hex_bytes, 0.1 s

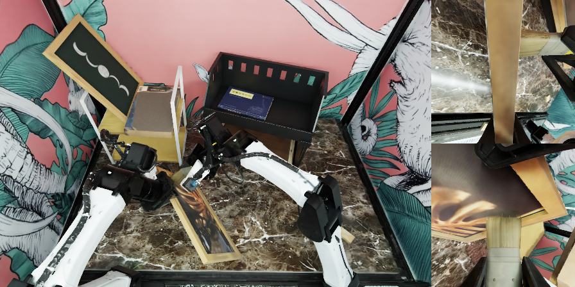R -84 688 451, -66 75 10, -67 -64 37, 37. L -126 680 353, 43 86 28, 74 -51 44, 14. Camera 880, 0 77 63, 100 0 0

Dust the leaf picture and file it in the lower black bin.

86F7837AE80C7FE807FFF8017F581683F7DE7D5FFF
